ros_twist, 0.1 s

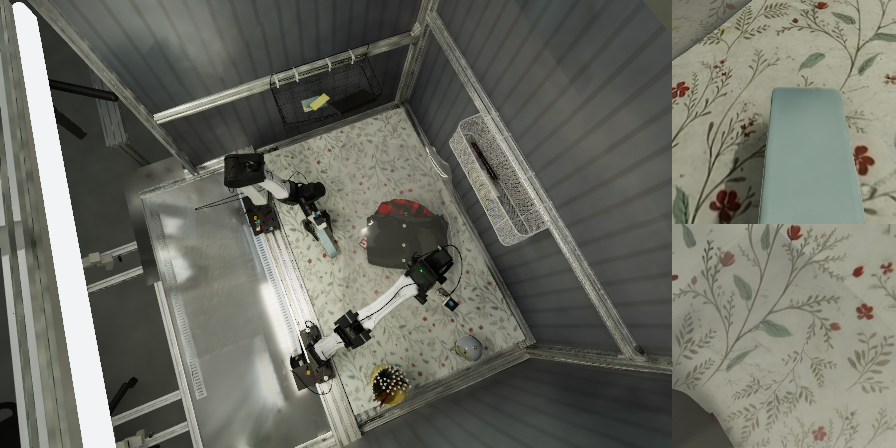R 439 -255 206, 30 -33 -89, -90 -39 -16, 67. L 188 104 43, 14 -90 -42, -99 -15 -1, 61. Camera 103 -252 1375, 11 27 -96, 93 -37 0

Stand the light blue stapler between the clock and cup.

right_twist: {linear: {x: 0.000, y: 0.000, z: 0.000}, angular: {x: 0.00, y: 0.00, z: 0.00}}
right_gripper: {position: 0.066}
left_twist: {linear: {x: 0.000, y: 0.001, z: 0.004}, angular: {x: 0.00, y: 0.00, z: 0.00}}
left_gripper: {position: 0.062}
